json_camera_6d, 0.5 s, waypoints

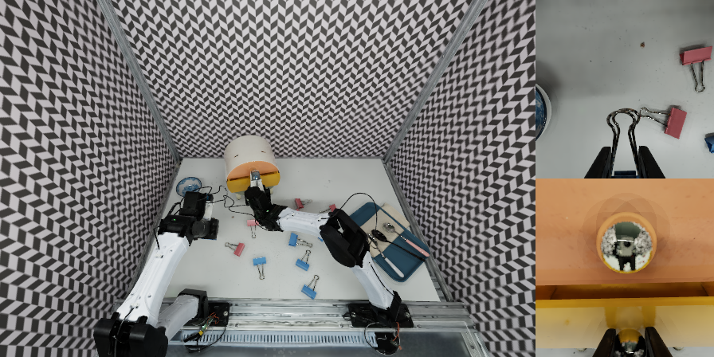R -55 28 926, -19 -54 82, 98 -16 12, 23. L -208 181 784, 5 24 97, 99 7 -7, 20. Camera 880, -1 -63 -78
{"right": {"position": [-0.055, 0.028, 0.926], "rotation": [-0.061, -0.826, -0.561, 0.980, -0.155, 0.123], "gripper": 0.023}, "left": {"position": [-0.208, 0.181, 0.784], "rotation": [0.088, -0.968, 0.235, 0.995, 0.074, -0.068], "gripper": 0.020}}

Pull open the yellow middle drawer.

{"right": {"position": [-0.041, 0.084, 0.883], "rotation": [-0.080, -0.832, -0.549, 0.982, -0.161, 0.101], "gripper": 0.009}, "left": {"position": [-0.209, 0.181, 0.784], "rotation": [0.087, -0.968, 0.234, 0.995, 0.073, -0.067], "gripper": 0.005}}
